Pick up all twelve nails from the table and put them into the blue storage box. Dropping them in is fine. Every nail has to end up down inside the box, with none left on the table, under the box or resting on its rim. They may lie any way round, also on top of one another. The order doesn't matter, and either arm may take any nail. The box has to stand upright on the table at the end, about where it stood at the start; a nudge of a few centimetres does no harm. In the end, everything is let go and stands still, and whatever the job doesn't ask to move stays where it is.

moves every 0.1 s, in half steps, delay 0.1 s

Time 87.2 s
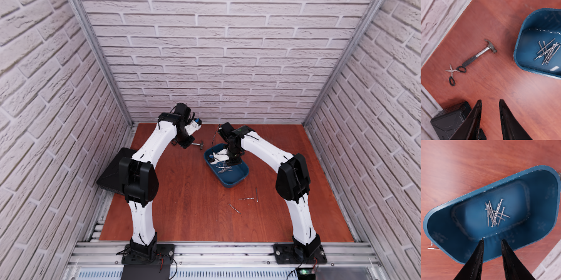C551 R529695373489598514478483596027 L475679389510594533572516433028

R559468398499510510500
R571500377497512510500
R566514380503514514500
R560534388505514516500
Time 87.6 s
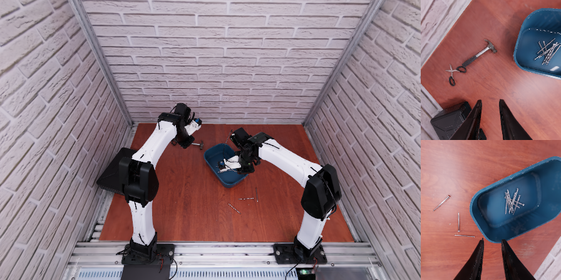C551 R542690352486598514484484597027 L475679389510594533572516433028

R555548394507514519500
R535572424507512517500
R519590451507512517500
R499584486507510515500
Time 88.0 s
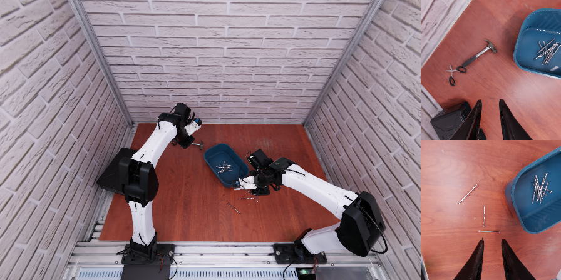C551 R552699335480597516492482598027 L475679389510594533572516433028

R490570501507508513500
R483534515507504511500
R485518515505502508500
R489512509
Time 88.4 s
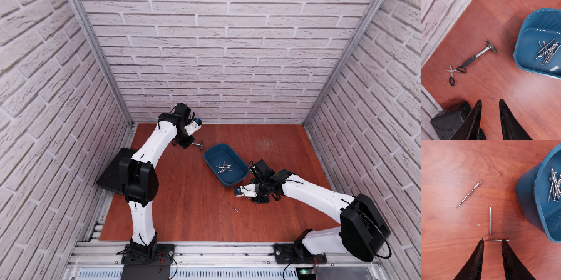C551 R552706335476595519495479598027 L475679389510594533572516433028

R494514502
R498516498
R498516496
R500518496
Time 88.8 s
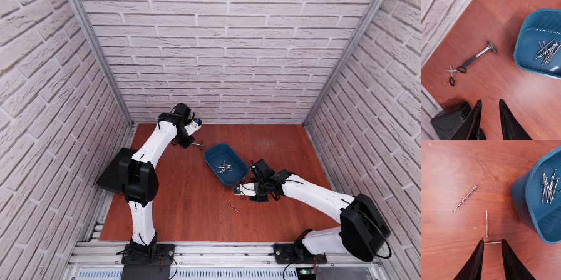C551 R551706336475595521496478597027 L475679389510594533572516433028

R502516494
R502510496
R500504498
hold
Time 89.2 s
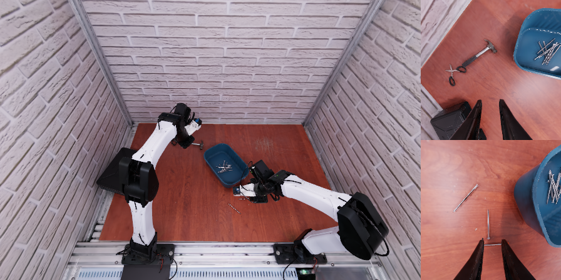C551 R551708335476595519496479598027 L475679389510594533572516433028

hold
R500522500494502496500
R498544500487504491500
R498554502483506487500
R496550504485506489500
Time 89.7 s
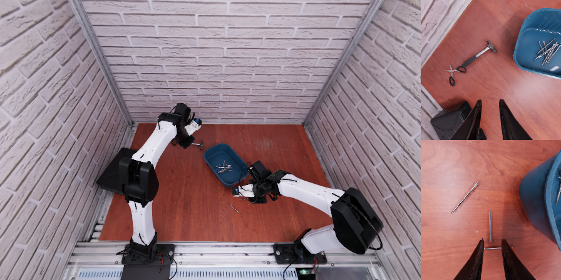C551 R552715334481597512497487599027 L475679389510594533572516433028

R491528511490504493500
R487514515496502496500
R487506515498500496500
R489506511
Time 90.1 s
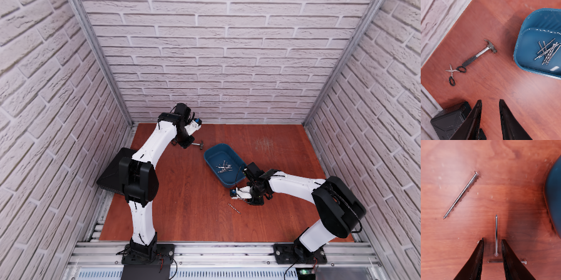C551 R552721334485599506499493600027 L475679389510594533572516433028

R491508509498498496500
R494512506496498496500
R494514504496498496500
R498516502496498496500
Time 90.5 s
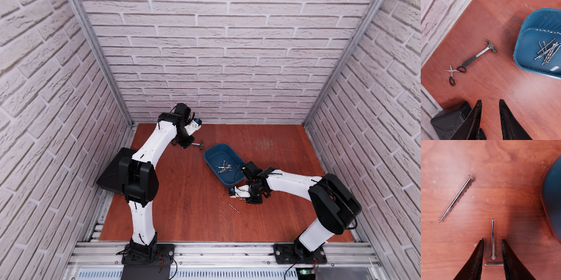C551 R551721335485599505499494600027 L475679389510594533572516433028

R498514500498498496478
R498514500498498496478
R500514502500498496490
R500512504
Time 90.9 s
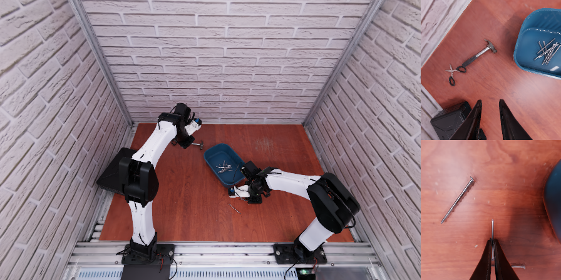C551 R550721335485599504499496600003 L475679389510594533572516433028

R502498500
R504484496
R511454487
R515424479
R518374475502502496500
R516340475504508496500
